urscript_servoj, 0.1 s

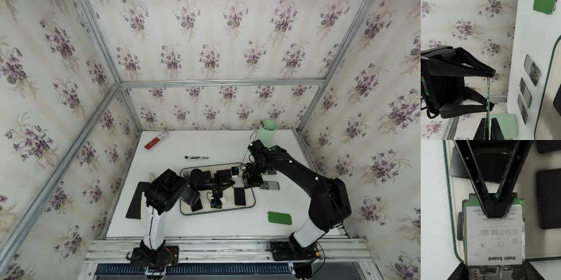R joints 23 96 76 -62 -21 -67, 276 -117 133, -1 38 -93, 100 3 0, 50. L joints -34 119 42 77 56 90, 275 -52 128, 0 -100 -1, -1 1 -100, 2. Camera -123 60 899, 67 -2 -75, -4 -100 -1
servoj([0.3994, 1.6696, 1.3265, -1.0890, -0.3654, -1.1671]) # right
rq_move(113) # right
servoj([-0.5933, 2.0828, 0.7269, 1.3434, 0.9695, 1.5661]) # left
rq_move(250) # left

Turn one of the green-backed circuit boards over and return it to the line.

servoj([0.3997, 1.6689, 1.3294, -1.0939, -0.3651, -1.1653]) # right
rq_move(127) # right
servoj([-0.5933, 2.0816, 0.7270, 1.3390, 0.9696, 1.5690]) # left
rq_move(140) # left
